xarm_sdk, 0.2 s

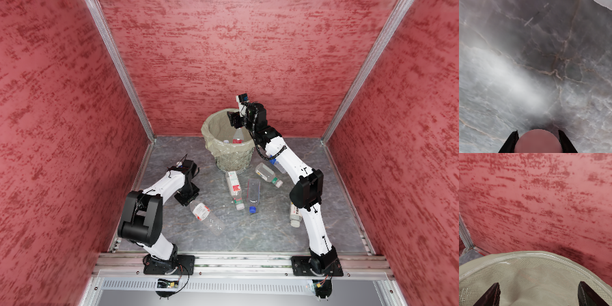R 586 39 345, 85 49 -18, 50 -87 0, 62. L 261 250 56, 0 -1 -100, 74 -67 1, 30. Camera -126 68 903, 63 -1 -77, 1 -100 1
right.set_servo_cartesian([586.0, 39.3, 344.8, -178.5, -79.7, 28.6])
right.set_gripper_position(585)
left.set_servo_cartesian([260.9, 250.2, 55.7, 179.5, 0.5, 47.7])
left.set_gripper_position(282)

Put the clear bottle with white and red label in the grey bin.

right.set_servo_cartesian([577.3, 35.4, 337.1, -179.8, -77.1, 30.3])
right.set_gripper_position(594)
left.set_servo_cartesian([272.3, 244.1, 106.5, 175.5, -3.3, 45.6])
left.set_gripper_position(0)
